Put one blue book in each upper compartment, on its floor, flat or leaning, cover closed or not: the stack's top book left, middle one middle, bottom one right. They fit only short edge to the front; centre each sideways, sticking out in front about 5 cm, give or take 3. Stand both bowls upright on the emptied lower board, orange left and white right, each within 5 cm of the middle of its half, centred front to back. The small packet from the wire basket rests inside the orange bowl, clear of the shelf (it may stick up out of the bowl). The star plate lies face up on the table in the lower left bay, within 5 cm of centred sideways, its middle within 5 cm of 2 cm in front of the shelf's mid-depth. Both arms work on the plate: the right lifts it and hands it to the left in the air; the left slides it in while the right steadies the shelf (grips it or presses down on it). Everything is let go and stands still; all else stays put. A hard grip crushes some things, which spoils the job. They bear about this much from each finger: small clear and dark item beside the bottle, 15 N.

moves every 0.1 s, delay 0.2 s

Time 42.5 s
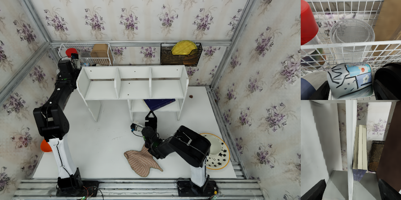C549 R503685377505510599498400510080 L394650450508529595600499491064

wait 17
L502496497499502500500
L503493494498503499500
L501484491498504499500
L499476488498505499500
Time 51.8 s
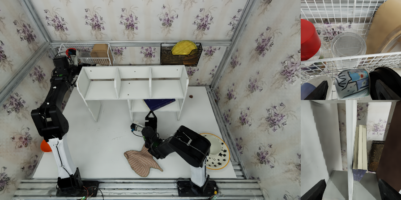C549 R503685377505510599498400510080 L394643448514530594599497486071

L505521513496500499500
L505517511497500499500
L504515508497500499500
L504516506496500499500
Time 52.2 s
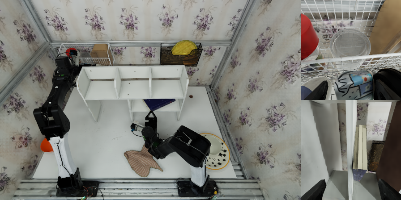C549 R503685377505510599498400510080 L394645451513531594599497487071

L503516506496500499500
L503516506497500499500
L504518505496500499500
L504518504496500499500
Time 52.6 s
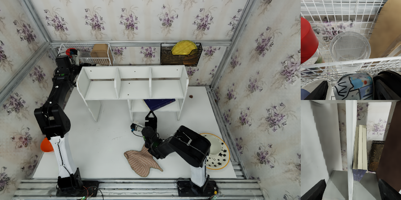C549 R503685377505510599498400510080 L394644451512531594599498488071

L502513503
L500505501
hold
L499495500
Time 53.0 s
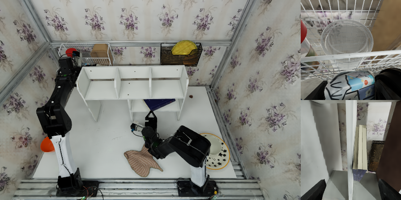C549 R503685377505510599498400510080 L396650453513534593599496488071

L499495500
L499497500
hold
hold
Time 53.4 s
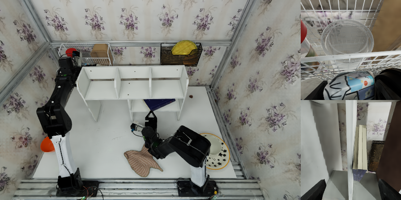C549 R503685377505510599498400510080 L396649453513534593599496488071

hold
L500500499500500500495
L499500499501500500495
L499500499501500500495
L500500500500500500495
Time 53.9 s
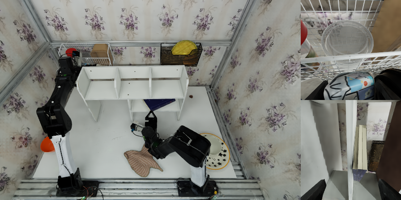C549 R503685377505510599498400510080 L396649453513534593599496488070

L500500499500500500495
hold
hold
hold
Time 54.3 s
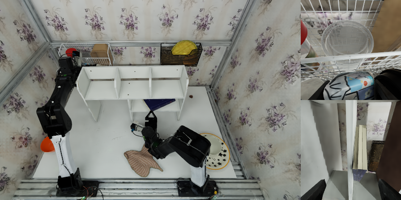C549 R503685377505510599498400510080 L396649453513534593599496488063

hold
hold
hold
hold
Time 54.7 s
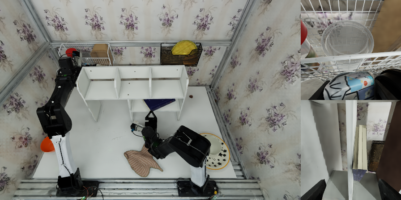C549 R503685377505510599498400510080 L396649453513533593599496488063

hold
hold
hold
hold
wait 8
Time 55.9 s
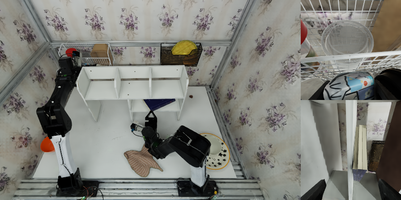C549 R503685377505510599498400510080 L396649453513534593599496488063

hold
L500497499
L500495498
L500492497
L500490497
L500486497
